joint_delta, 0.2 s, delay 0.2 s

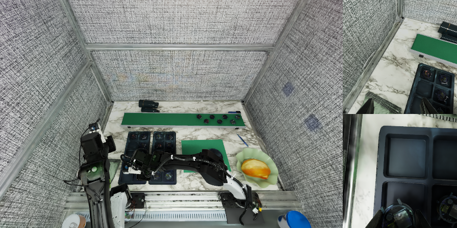R joints 74 134 107 -36 -10 -16, 121 244 44, -5 49 -87, 100 6 -2, 36. L joints 20 37 51 -47 -2 -1, 220 393 267, 78 32 -54, 38 -93 0, 52. Camera -131 69 885, 64 -1 -77, -1 -100 1

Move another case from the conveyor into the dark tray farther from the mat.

R498502504507506500489 L500500500500500500501
